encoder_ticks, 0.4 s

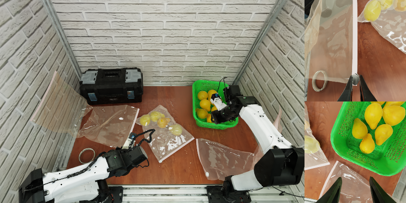R joints 2 84 76 -63 -2 -16, 326 -288 180, 32 4 -95, 30 -95 6, 53. L joints -61 56 33 -50 -42 -35, 184 199 113, 69 12 -72, -20 -92 -35, 12. Camera -127 67 883, 63 -1 -78, -1 -100 0
2075,3006,2915,1336,2028,1870,53,1350,2681,2427,1478,1575,1649,12

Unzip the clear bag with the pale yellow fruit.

2177,2886,2806,1387,2010,1714,42,1551,2818,2465,1682,1628,1791,9
